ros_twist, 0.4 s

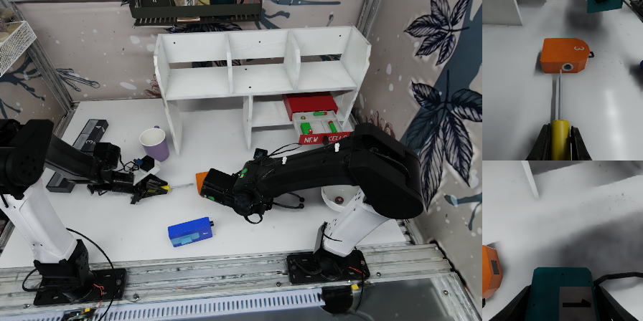R 209 -139 80, 67 -21 -71, -32 -95 -2, 64. L 271 136 24, 11 -86 -49, -99 -13 1, 19. Camera -227 -69 712, 65 -5 -76, -8 -100 -1

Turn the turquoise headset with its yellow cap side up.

right_twist: {linear: {x: -0.011, y: 0.021, z: 0.023}, angular: {x: 0.22, y: 0.69, z: -0.02}}
right_gripper: {position: 0.023}
left_twist: {linear: {x: 0.000, y: 0.000, z: 0.000}, angular: {x: 0.00, y: 0.00, z: 0.00}}
left_gripper: {position: 0.000}
